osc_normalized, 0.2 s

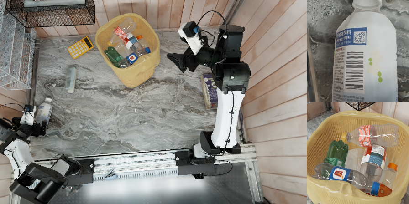R 367 -203 469, 58 70 -42, 76 -65 -3, 79. L 239 468 99, 60 6 -80, -20 -95 -23, 91. Camera 21 -95 1075, 26 -2 -97, -8 -100 0

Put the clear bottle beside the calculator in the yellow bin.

[0.000, 0.000, 0.000, 0.000, 0.000, 0.000, -0.69, 0.057, 0.027, -0.150, -0.034, -0.027, -0.013, -0.93]
